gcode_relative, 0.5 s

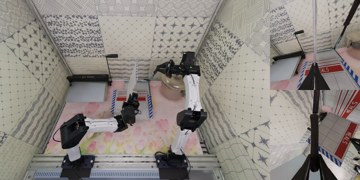R 471 -216 396, 50 80 -34, -79 26 -55, 22. L 350 -31 256, 100 3 -1, 2 -96 -26, 2. Camera -121 -52 888, 64 -1 -77, 0 -100 1

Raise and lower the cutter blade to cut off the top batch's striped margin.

T1 G91 G1 X0.3 Y0.0 Z0.2 A0.0 B-0.2 C0.0 S17.4
T2 G91 G1 X13.1 Y-10.2 Z-22.0 A20.4 B1.0 C-0.2 S0.5
